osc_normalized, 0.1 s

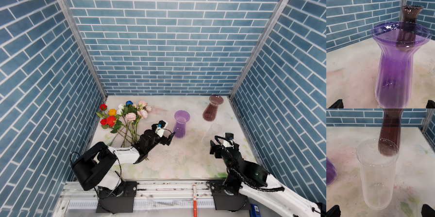R 196 -263 184, 92 -5 -40, -4 -100 3, 92. L 294 31 169, 73 -65 -21, -66 -75 1, 92. Camera -145 73 876, 65 -2 -76, -1 -100 1

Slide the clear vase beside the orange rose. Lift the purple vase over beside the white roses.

[0.000, 0.000, 0.000, -0.001, -0.009, -0.004, -0.99, 0.003, -0.016, 0.001, 0.000, 0.001, -0.015, -1.00]
